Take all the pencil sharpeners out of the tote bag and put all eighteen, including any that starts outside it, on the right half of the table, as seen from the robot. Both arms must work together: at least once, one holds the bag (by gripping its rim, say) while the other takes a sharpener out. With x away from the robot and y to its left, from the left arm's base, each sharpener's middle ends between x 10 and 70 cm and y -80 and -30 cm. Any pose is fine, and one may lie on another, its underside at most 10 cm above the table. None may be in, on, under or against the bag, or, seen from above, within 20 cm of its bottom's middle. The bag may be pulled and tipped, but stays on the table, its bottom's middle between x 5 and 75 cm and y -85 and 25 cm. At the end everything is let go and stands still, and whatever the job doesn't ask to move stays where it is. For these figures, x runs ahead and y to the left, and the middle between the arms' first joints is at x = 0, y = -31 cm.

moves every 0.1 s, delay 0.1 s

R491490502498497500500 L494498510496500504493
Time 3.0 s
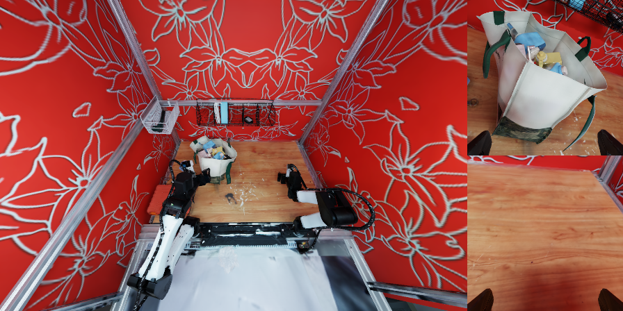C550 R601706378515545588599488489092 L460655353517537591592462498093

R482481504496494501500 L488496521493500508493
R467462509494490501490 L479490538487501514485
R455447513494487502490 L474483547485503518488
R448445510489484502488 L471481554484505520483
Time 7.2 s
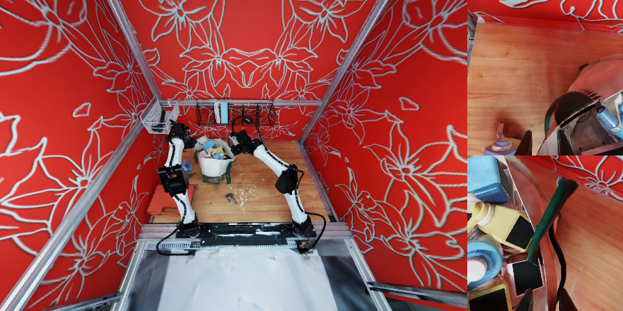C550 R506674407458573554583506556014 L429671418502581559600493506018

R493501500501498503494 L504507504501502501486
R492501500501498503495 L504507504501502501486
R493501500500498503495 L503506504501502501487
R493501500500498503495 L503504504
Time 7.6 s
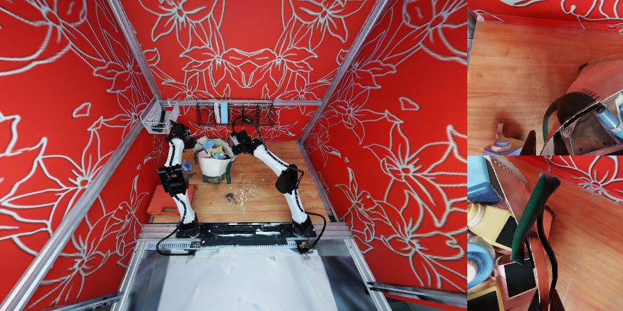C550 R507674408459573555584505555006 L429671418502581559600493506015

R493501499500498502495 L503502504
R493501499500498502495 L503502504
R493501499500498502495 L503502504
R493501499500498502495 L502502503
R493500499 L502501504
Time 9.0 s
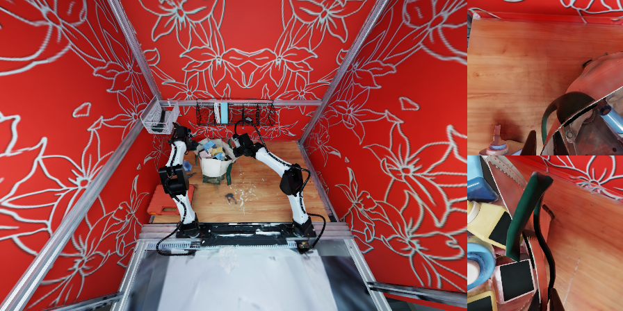C550 R509677406458570558585507553006 L431676416501581559600497503014

R535491455498500497495 L543487465500503496490
R538493454498500496495 L545488464500503496490
R540495452497499495495 L547490462499503496490
R543497451497499494495 L547491460499502495490
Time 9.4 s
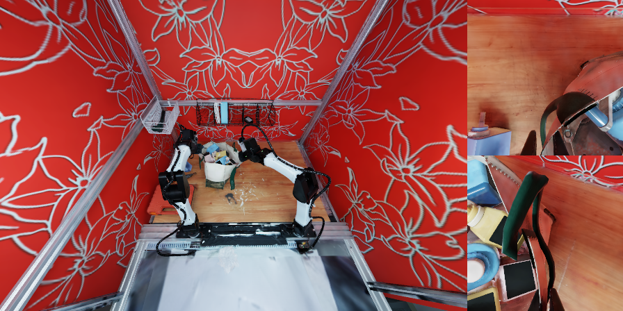C550 R518675395457568560586510550006 L442675408501580560600498500014

R545499450497499494495 L548492459499502495490
R546499449497499494495 L547493458498502495490
R546498449497499494495 L546493459498502495490
R545499450497499493495 L544495459498502495490
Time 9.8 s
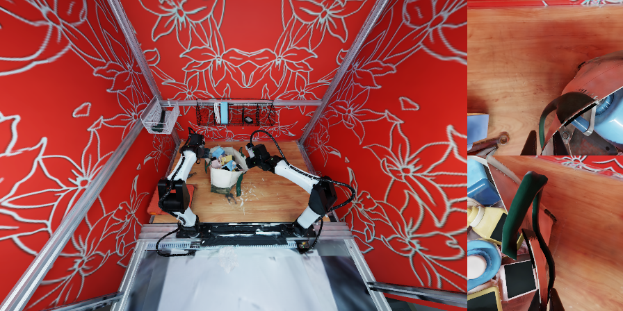C550 R530675383459568561588511547006 L456674399504580560600499496014

R544498451498499494495 L541496459498501496490
R543498452498498494495 L539496459498501496490
R541498454498498494495 L537496461497501496490
R539498456497498494495 L534497463497500496490
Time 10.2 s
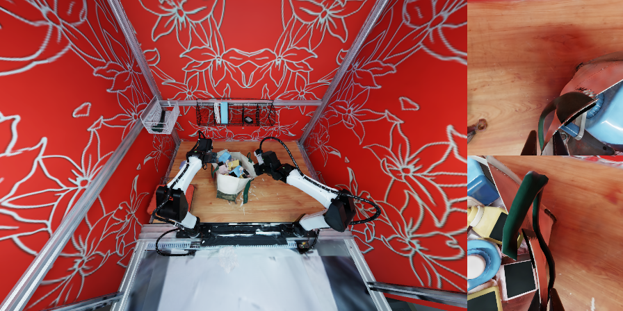C550 R541675371462568562589510544006 L469673389506579561600498492013

R535498459498498494495 L529497465497500497490
R532498461498497495495 L526498467497500497490
R528498466498497495495 L520498470497499497490
R524498470498496495495 L516498473497499498490
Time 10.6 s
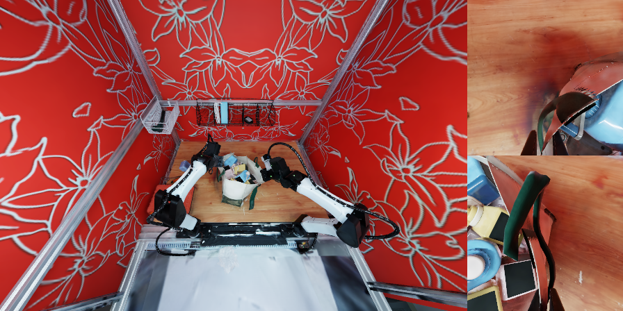C550 R551674362464569563591509541006 L479672382509579561599497489013

R516498477498496496495 L508498479497498498490
R511498482498495496495 L503499484497498498490
R508497486498495496495 L499499487497498498490
R507497487498495496495 L498499487497498498490
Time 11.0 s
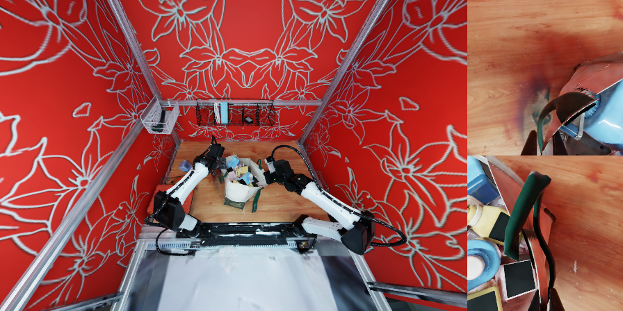C550 R554674358465569563591509540006 L483672379510579561599497489013

R507497487498495496495 L498499487497498498490
R507497486498495496495 L498499488497498498490
R506498487498495497495 L498499489497498499490
R504498489498496497495 L497500491497499500490
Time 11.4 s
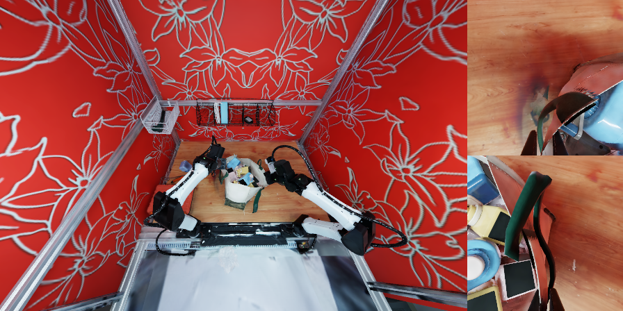C550 R555674357466569563591508541006 L483672378510579561599496489013

R503498490498496498495 L496500493
R502498491498496498495 L496501494
R502499492498497498495 L496501496
R501499493498497499495 L497501497
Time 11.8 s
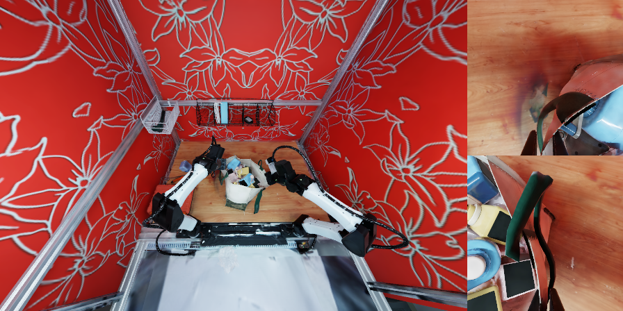C550 R556674357466570563591507542006 L483672376510579560599495490013

R500499494498497499495 L498501499
R499499495
R499499495
R499498495498498500537 L500500504
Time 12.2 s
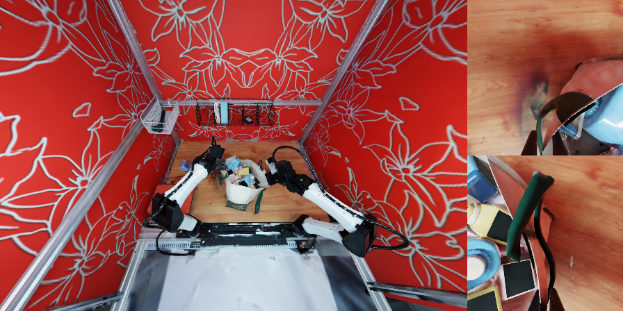C550 R556674356466570562590506542006 L483672376510580559599495490013

R499498495498498500537 L501499507
R503486495499500500524 L501499507
R508473501501504499500 L502500507
R507459496502502497508 L502502506
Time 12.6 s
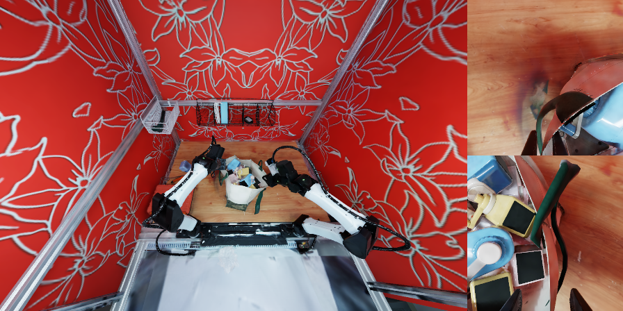C550 R555672352461572557587509549041 L483671376510580559599495490013

R506454489501498495508 L502502506
R500456474498490490521 L502502506
R496462463495483485518 L502502506
R494474462493481483521 L502502506
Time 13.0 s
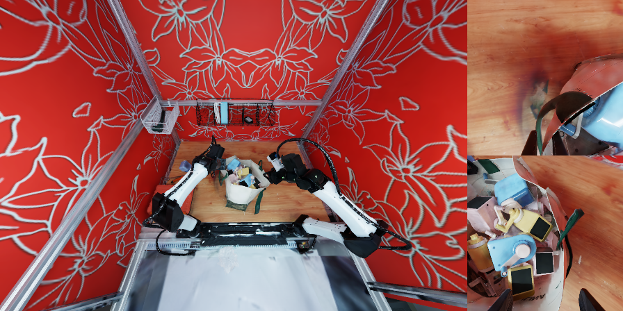C550 R553652346455570555581507558061 L483671376510581558599495489013

R496486466491483481512 L502501506
R503504481492491484506 L502499505
R507512493495498487500 L503498505502499498490
R509516503497504491500 L502498505502499498490
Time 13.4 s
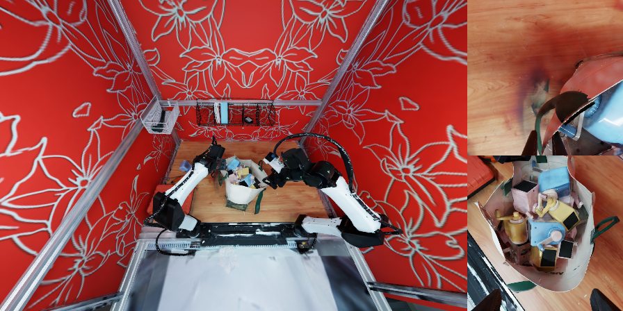C550 R550642335451578540566503575078 L483672376509581557599497488012

R506512508499505493500 L502498505502499498490
R503509511501506495500 L502498505502499498490
R502507512501506496500 L502498505502499498490
R502506512501506497500 L502498505502498498490
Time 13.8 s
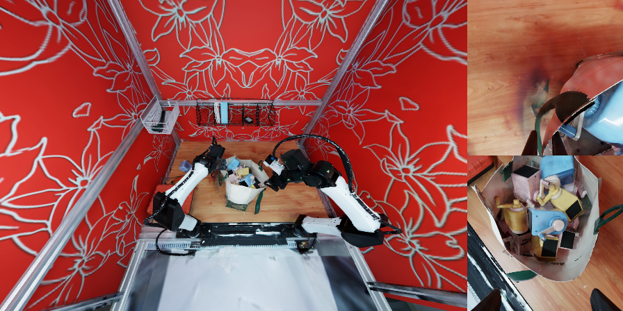C550 R551644334454581537565502576078 L483672376509581557599497488012

R502504510501505498500 L502498505502498498490
R502502508501504499500 L502498505502499498490
R501501506501503500500 L503498505502499498490
R500501504 L503498505502499498490
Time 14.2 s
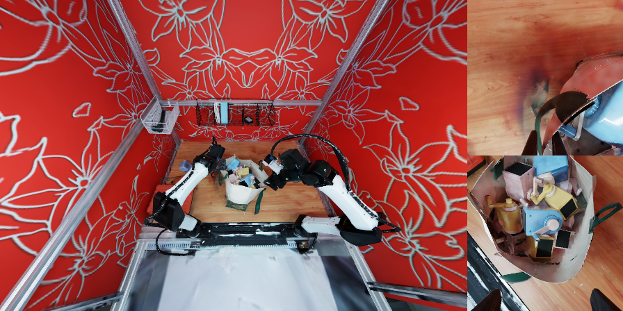C550 R551645335458582539567500574078 L483672376509581557599497488012

R499501502 L502498505502498498490
L502498505502498498490
L502498505502498498490
L502498505502498498490
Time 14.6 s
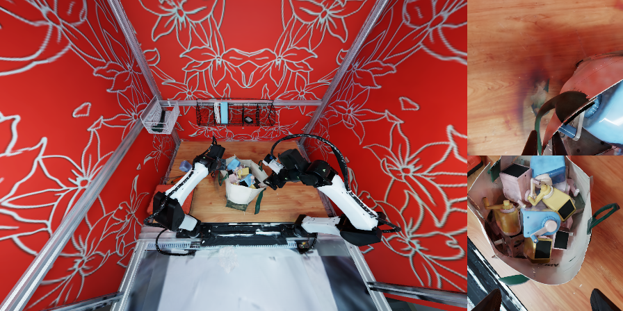C550 R551646336458582540568499573078 L483672376509582557599497488012

L502497505502498497490
R487500502497498496500 L502497505502499497490
R474500505494496493500 L503497505502499497490
R462498508491494490500 L503498505502498498490
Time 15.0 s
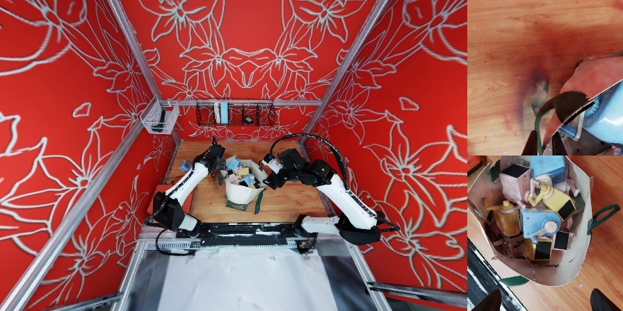C550 R551646337459582540569499573078 L483672376509582557599497488012

R460498507489493488500 L502498505502498498490
R478498500492495490500 L502497505502498498490
R496498493495497494500 L502497505502498498490
R510499487497499496500 L502497505502498498490
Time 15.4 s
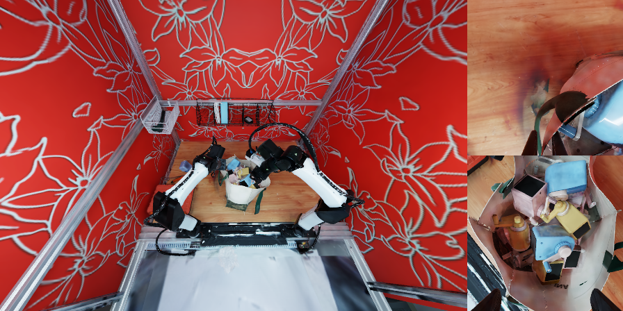C550 R535646343465589529563499577078 L483672376509582557599497488012

R511496489 L502497505502498497490
R508494491 L502497505502498497490
R507494491 L502497505502498497490
R506493493 L503497505502498498490
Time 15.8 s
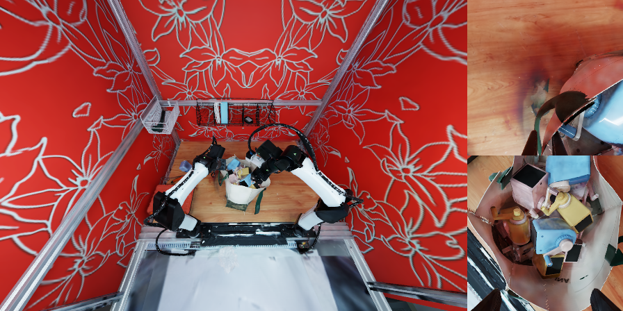C550 R536647341468591527563499578078 L483672376509582557599497488012

R504493495 L502497505502498498490
R502495498 L502497505502498498490
L502498505502498497490
R499501501 L502497505502498497490
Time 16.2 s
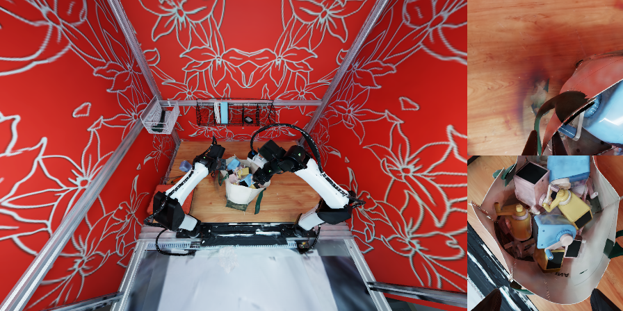C550 R538645340467590527563499578078 L483672376509582557599497488012

R499502501 L502497505502498497490
R498502501 L503497505502498498490
R498502501 L502497505502498498490
R499502501 L502498505502498498490
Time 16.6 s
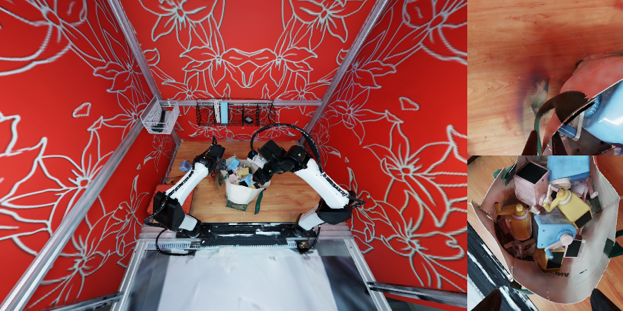C550 R538645339467590527563499578078 L483672376509582557599497488012

R499501501 L502497505502498497490
R499501502 L502497505502498497490
R499501501 L502497505502498497490
R499501501 L502497505502498498490
R499501502 L502497505502498498490
R499501502 L502497505502498498490
R499501501 L502497505502498497490
R499501501 L502498505502498497490
R499501501 L503498505502498497490
R499501501 L502497505503498498490
R498505503501493499500 L499497505502503498490
R498508504502486498500 L496498505502508498490
R497514505503475496500 L492497505501516499490
